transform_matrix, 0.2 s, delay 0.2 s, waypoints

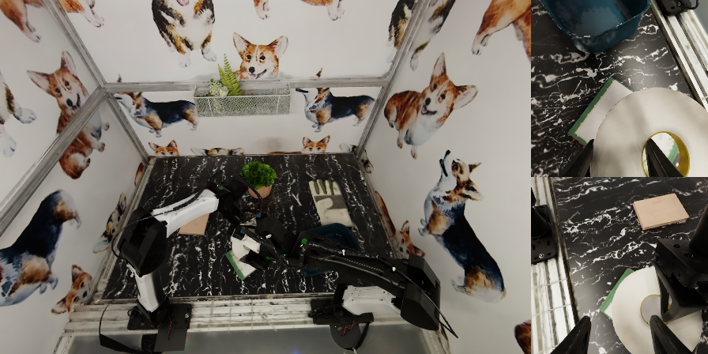R 152 8 169, 22 68 -70, 94 -34 -2, 56. L 236 -8 110, -30 -54 -79, -93 35 11, 45. Camera -128 -49 884, 64 -1 -77, -3 -100 -1
right matrix: 0.252 0.941 0.225 0.152 0.651 -0.337 0.680 0.008 0.716 -0.025 -0.697 0.169; gripper: 0.056
left matrix: -0.211 -0.932 -0.296 0.236 -0.768 0.345 -0.540 -0.008 0.605 0.113 -0.788 0.110; gripper: 0.045

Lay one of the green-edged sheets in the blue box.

right matrix: 0.526 0.744 0.412 0.126 0.546 -0.667 0.507 -0.052 0.652 -0.042 -0.757 0.147; gripper: 0.057
left matrix: -0.053 -0.979 -0.195 0.298 -0.780 0.162 -0.605 0.072 0.624 0.120 -0.772 0.113; gripper: 0.000
